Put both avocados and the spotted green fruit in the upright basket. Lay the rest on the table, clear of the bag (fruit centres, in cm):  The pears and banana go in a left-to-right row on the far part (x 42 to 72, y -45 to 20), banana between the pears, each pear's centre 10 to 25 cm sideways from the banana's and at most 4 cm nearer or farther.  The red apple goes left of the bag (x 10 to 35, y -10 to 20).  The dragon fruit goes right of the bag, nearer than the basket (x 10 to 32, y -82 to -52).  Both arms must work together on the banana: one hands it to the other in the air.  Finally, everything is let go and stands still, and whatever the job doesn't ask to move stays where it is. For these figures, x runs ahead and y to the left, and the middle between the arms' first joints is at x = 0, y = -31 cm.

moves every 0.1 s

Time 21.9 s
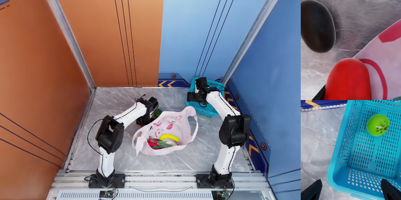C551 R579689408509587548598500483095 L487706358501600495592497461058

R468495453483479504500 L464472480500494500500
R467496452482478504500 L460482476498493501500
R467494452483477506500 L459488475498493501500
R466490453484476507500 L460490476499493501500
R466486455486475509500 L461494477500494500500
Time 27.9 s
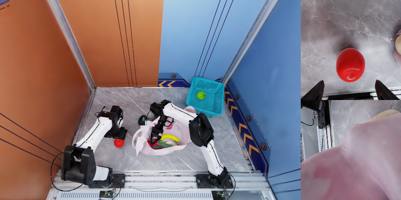C551 R499706337464574443512564576095 L444703338503600497599497485082

R502523494502499494500 L499479495497500500500
R500522496503499495500 L500479498
R498518498504499497500 L500480500
R499516499504500497500 L500483499
R500516500503500497500 L500485499
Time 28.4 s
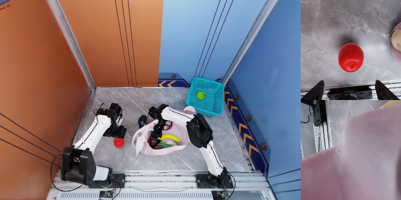C551 R498712333467575442512564576095 L444697337503600495599497486082

R500513500503500497500 L500486500
R499511501504500498500 L501488500
R500512499503500497500 L501491501
R500510500503500497500 L501493501
R500507502503500498500 L501493502
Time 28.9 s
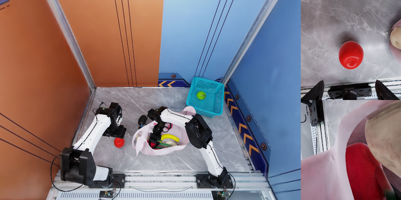C551 R497715331467575443512564576095 L444696336503600494599497486082

R501505504503500498500 L501493502
R503505504503500498500 L501493502
R503504503503500498500 L501495502
R503504503502500497500 L500498501
R503503503503500498500 L500499500
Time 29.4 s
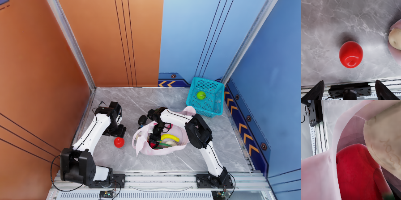C551 R497716331467575443513563576095 L444694337503600495599497486082

R502502503503499498500
R502502503
R501501502502499499495
R501501502502500499495
R501500502501500500490
